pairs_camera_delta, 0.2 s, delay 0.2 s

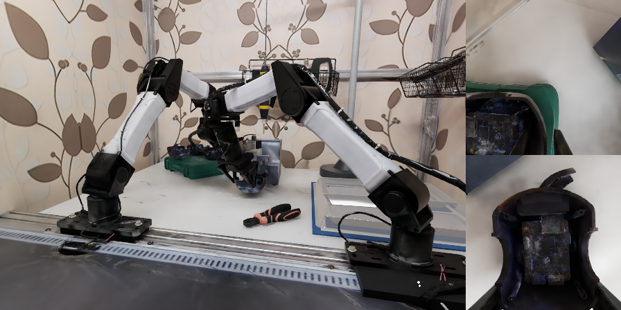R 32 80 872, 31 85 43, 69 11 -72, 76. L -42 -18 1126, 24 79 57, 66 30 -69, 19. Camera 287, 0 -98 -18

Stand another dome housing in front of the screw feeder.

R: position x=+0 y=-28 z=-7 rotation rx=+0.7 ry=+0.0 rz=+0.2 grip=-14 | L: position x=+0 y=+1 z=+0 rotation rx=-0.1 ry=+0.1 rz=+0.0 grip=-1
